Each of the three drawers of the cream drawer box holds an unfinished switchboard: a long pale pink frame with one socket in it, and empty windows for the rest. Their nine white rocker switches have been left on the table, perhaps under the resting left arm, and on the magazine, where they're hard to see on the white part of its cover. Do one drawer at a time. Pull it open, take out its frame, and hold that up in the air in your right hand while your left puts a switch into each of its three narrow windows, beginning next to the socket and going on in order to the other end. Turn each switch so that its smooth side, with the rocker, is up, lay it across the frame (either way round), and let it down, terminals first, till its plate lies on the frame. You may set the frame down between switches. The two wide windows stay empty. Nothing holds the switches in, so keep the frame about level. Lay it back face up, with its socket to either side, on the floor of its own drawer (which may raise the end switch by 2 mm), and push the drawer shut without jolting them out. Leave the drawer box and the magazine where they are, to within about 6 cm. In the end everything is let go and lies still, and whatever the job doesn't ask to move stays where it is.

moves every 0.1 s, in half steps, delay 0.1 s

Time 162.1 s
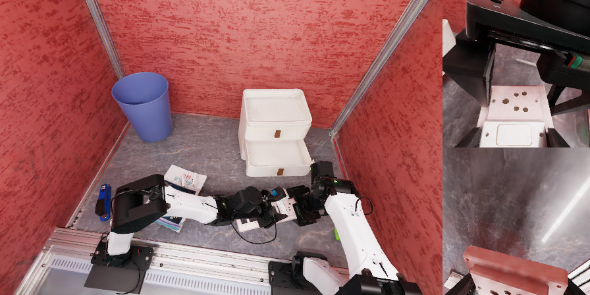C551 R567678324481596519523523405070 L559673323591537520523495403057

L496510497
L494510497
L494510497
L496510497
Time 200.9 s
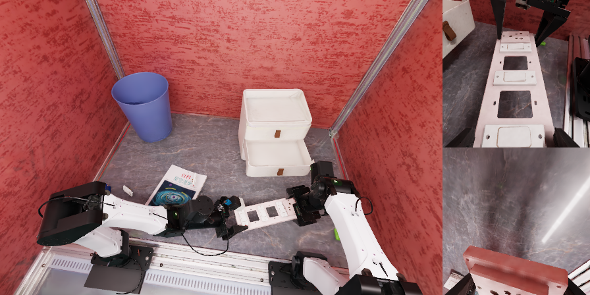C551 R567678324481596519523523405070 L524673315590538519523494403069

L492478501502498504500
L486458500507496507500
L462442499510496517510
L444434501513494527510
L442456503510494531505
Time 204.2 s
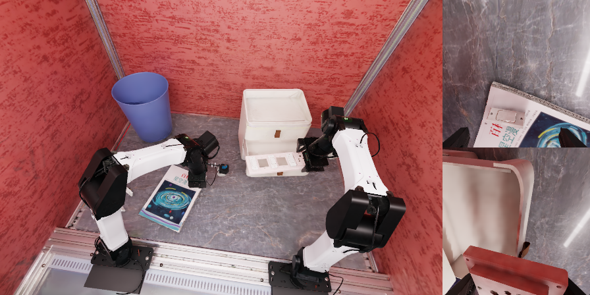C551 R579656364485596524511526404070 L484685360510598515497515401079

R522504536500508498490 L468518502480504517500
R520504534500508498490 L468518502480504519500
R521502540500506496490 L464518506480504519500
R521504538498506496490 L464520506480504519500
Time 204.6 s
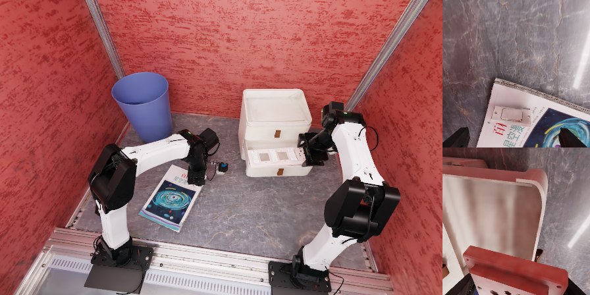C551 R581657370486596525509527404070 L483687363505599510495511401079

R517506522498506496490 L466516498482502516500
R516504518498506498490 L467514496482502516500
R516502516498506498490 L467512496482502516500
R517502520 L468512498482502514500
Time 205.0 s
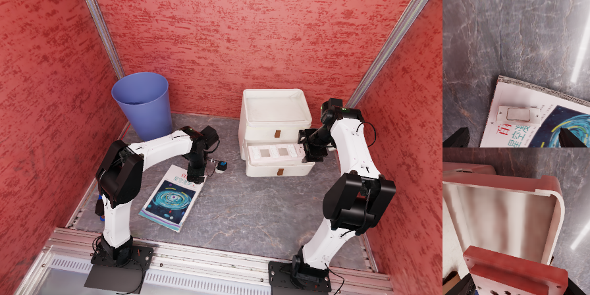C551 R582657374486596526507527404070 L481689365502600507492507401079

R517506520 L469512494484502514500
R514508518 L470510487485500512500
R514506518 L474506485487500512500
R514506514 L476504485487500510500
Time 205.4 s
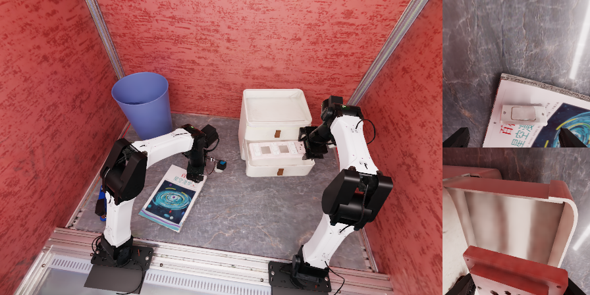C551 R583657377486596526507527404070 L480690367500600505491505400079

R511504507 L476504485487498510500
R510504501 L478506485489498509500
R510504499 L480506486489498509500
R510504501 L484504488491498507500
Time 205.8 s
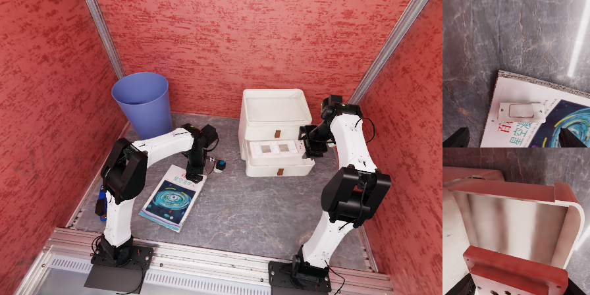C551 R584657378486596526507527404070 L479690366498600502492502400079

R510504501 L489502491495500505500
R508504501 L494500497
R504504502
hold
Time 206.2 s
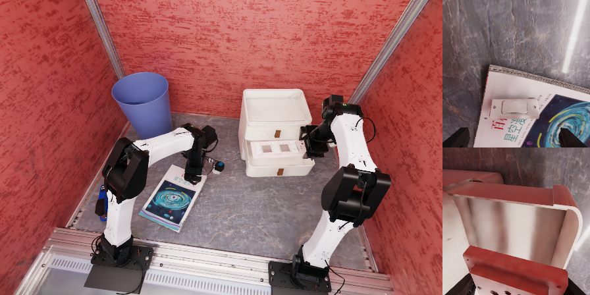C551 R585658378487596525506526404070 L477690365496600499492499400079

hold
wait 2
R501516506502502500490 L500510500
R501530512 L500520500
R500548518 L500526500
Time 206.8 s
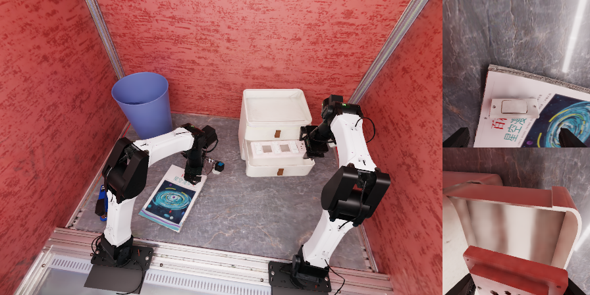C551 R585659378488596525505525403070 L477691365496600499492499400079

R501558524 L500530500
R501562528 L502528502502498498500
R502566530 L502528504
R499562526 L502526504
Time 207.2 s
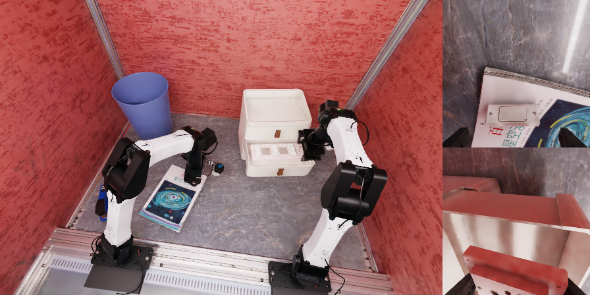C551 R586667380488596524504525403070 L477694364496600499492499400079

R499556524502500498490 L502526504
R499548522 L502526502
R496542521 L500528500
R492538517503498496490 L500528500
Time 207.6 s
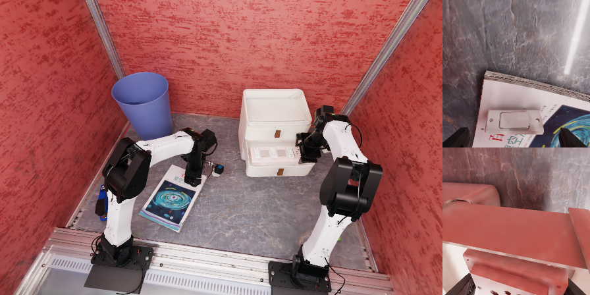C551 R587674383489596524503525403070 L477696365496600500492500400079

R492534513 L500528500
R491530511 L502522500
R493526511 L502518498
R493528507 L500514498
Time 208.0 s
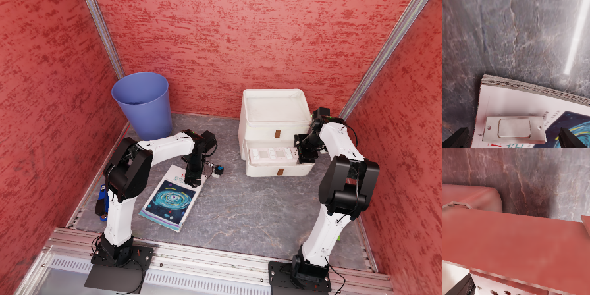C551 R586677385490596526504526404070 L477698365497600500492500400079

R493530505498498498490 L500514498
R493530505 L500512498
R491530505498498498490 L500512498
R492522503 L500512498
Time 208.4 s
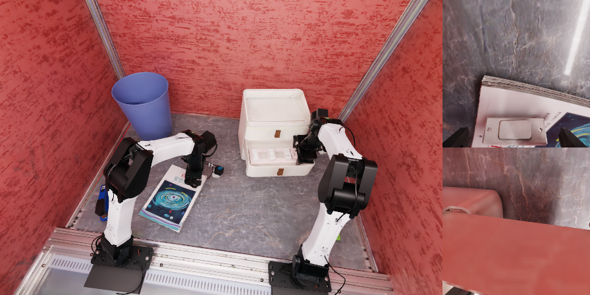C551 R586680386491596525504525403070 L477698365497600500492500400079

R492516501 L500508498
R492514499 L502504500
R492514499
R492514497
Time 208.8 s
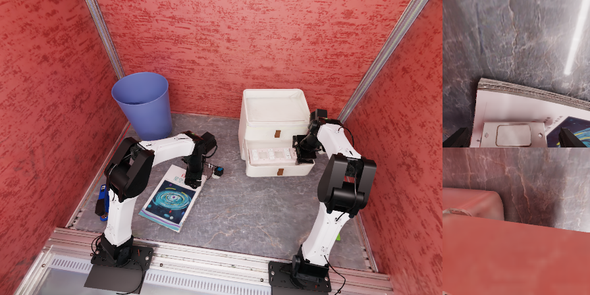C551 R586680387491596525504526403070 L477699365496600500492499400079

R492512497
R496508498
hold
hold
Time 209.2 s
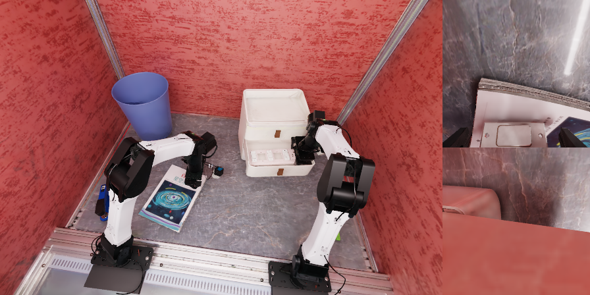C551 R585682386491596525505525403070 L477699365496600500492499400079

hold
hold
R500500500500500500514 L500498500500498500460
R500500500500500500510 L500500500500498500460
